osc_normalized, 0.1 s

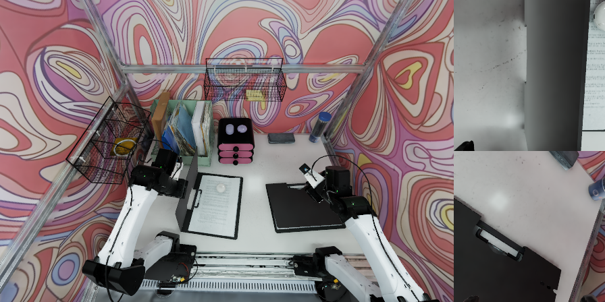R 278 -269 207, 74 4 -67, 51 -69 52, 62. L 184 282 221, 31 -1 -95, -6 -100 -1, 56. Camera -143 38 891, 63 8 -77, 9 -100 -2

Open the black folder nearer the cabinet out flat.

[-0.036, -0.039, -0.011, -0.038, 0.003, 0.010, -0.32, 0.000, 0.000, 0.000, -0.005, 0.005, -0.004, -0.19]
